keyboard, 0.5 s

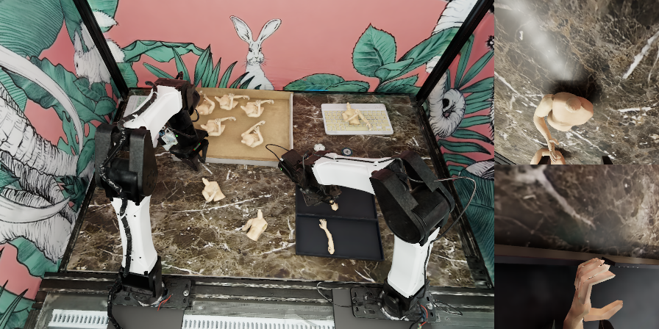R 240 807 405, 48 84 25, 84 -52 14, 26. L -149 727 467, 19 95 -25, 49 13 86, 32. Camera 831, -1 84 54, 100 1 0

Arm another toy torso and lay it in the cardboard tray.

R> w1 x3
